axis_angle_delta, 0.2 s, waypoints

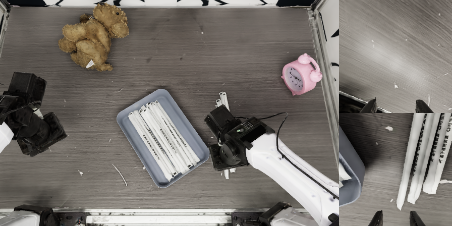R 174 -189 62, -4 -2 -100, 20 -98 1, 27. L 216 282 121, -2 0 -100, 54 -84 -1, 40. Camera 52 -29 843, 32 0 -95, 0 -100 0

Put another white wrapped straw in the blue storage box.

right position: 0.5 0.0 -0.8; rotation: 0.39 -0.63 -0.67 2.2; gripper: 2.7
left position: 0.0 0.0 0.0; rotation: 0.62 -0.06 0.78 0.1; gripper: 4.0
